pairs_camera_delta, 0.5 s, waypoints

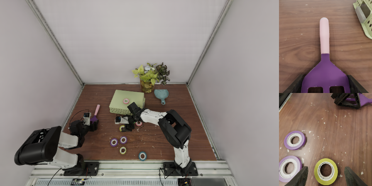R -128 253 768, -71 57 42, -20 -74 65, 62. L -383 230 840, 8 -30 95, 100 5 -6, 73. Camera 796, -1 -65 -76

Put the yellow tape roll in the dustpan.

R: position x=+1 y=+18 z=+22 rotation rx=+0.1 ry=-0.1 rz=+0.1 grip=+1 | L: position x=+0 y=+0 z=+0 rotation rx=+0.0 ry=+0.0 rz=+0.1 grip=-41
